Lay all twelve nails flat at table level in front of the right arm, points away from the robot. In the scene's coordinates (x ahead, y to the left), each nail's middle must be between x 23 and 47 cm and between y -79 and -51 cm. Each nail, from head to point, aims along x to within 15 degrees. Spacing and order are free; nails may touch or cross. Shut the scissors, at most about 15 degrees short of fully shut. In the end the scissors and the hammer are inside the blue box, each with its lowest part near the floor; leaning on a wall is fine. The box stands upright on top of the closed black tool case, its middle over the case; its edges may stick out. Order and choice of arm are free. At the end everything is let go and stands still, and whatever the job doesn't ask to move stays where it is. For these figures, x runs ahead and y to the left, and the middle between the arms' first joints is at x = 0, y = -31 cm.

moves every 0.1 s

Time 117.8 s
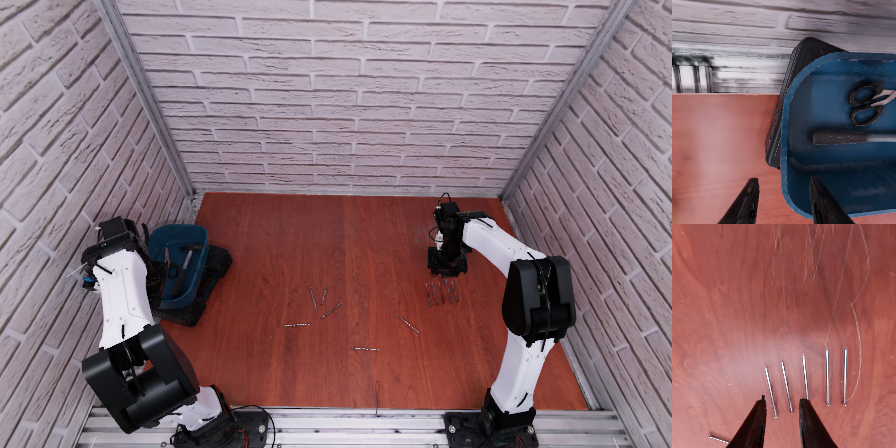C551 R582712367499600499599501484022 L399688338480597516493482598036

R445512500495520499500
R443513497495521499500
R441514493494522499500
R440515490494523499500
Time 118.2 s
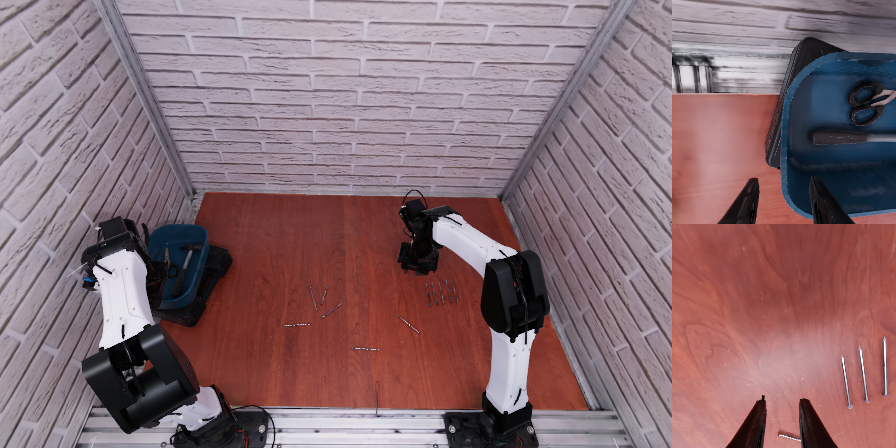C551 R561711368497600499595502469022 L399688338480597516493482598036

R439516486494524498500
R439517481494524498500
R439517477494524497500
R442518474494523497500
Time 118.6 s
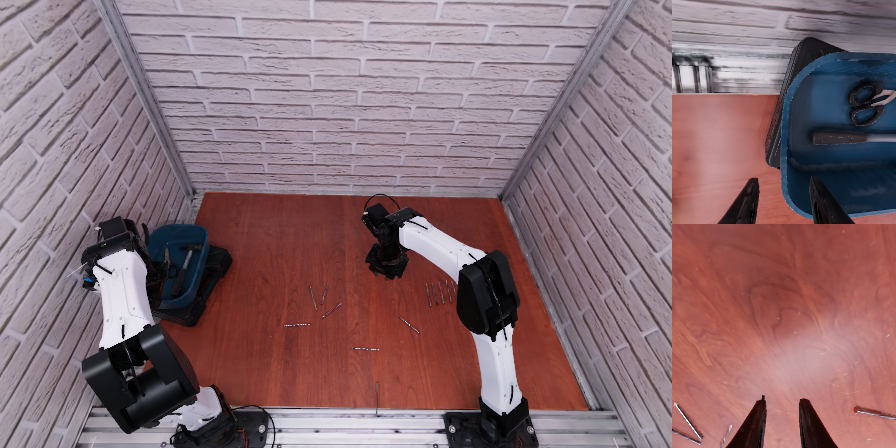C551 R539711364496600499588503452022 L399688338480597516493482598036

R445518472495523497500
R450519469495522496500
R454519468495522496500
R458520468495520496500
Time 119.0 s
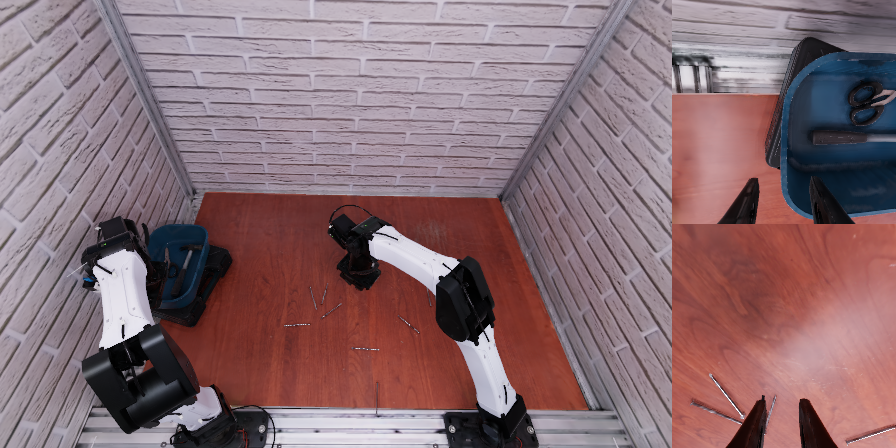C551 R522712357494600499579504439022 L399688338480597516493482598036

R463520469495519495500
R469521470495517495500
R475520472496515495500
R482520475496513494500
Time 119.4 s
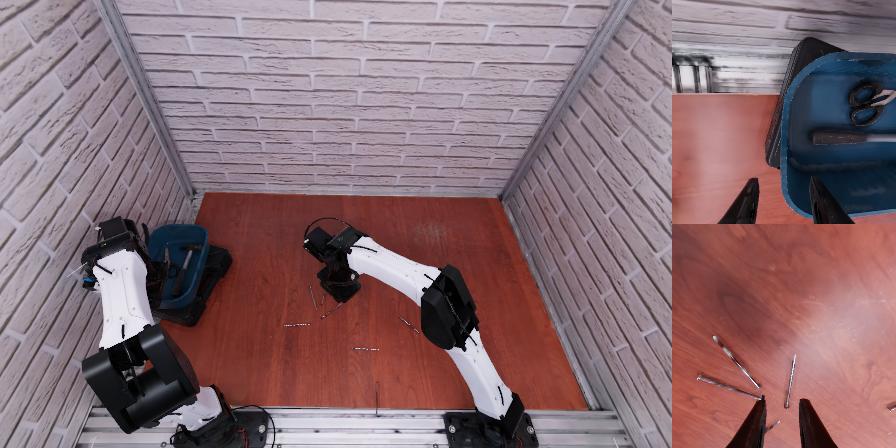C551 R508713349493600499570504428022 L399688338480597516493482598036

R488519480496510494500
R494519486497508494500
R500520490497505494500
R504520493497503494500
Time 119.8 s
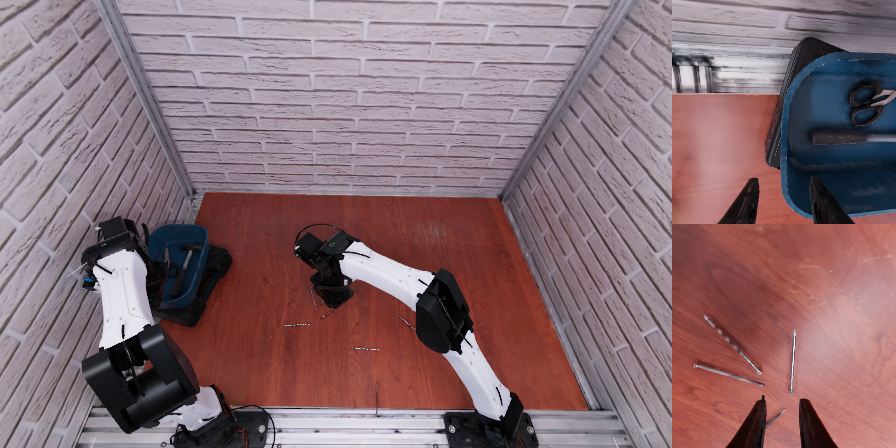C551 R503713345493600499563503423022 L399688338480597516493482598036

R505520495497502494500
R505520495497501494500
R505520495497500494500
R505520495497500494500
